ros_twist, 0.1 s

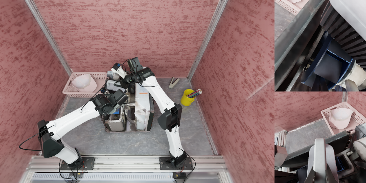R 393 67 310, 13 83 -54, 93 -29 -22, 15. L 300 80 227, 64 9 -77, 46 -85 27, 0. Camera -121 -68 885, 62 0 -79, 0 -100 0

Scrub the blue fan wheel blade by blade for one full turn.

right_twist: {linear: {x: -0.034, y: -0.063, z: -0.002}, angular: {x: 0.00, y: 0.04, z: 0.03}}
right_gripper: {position: 0.000}
left_twist: {linear: {x: 0.000, y: 0.000, z: 0.000}, angular: {x: 0.00, y: 0.00, z: 0.00}}
left_gripper: {position: 0.000}
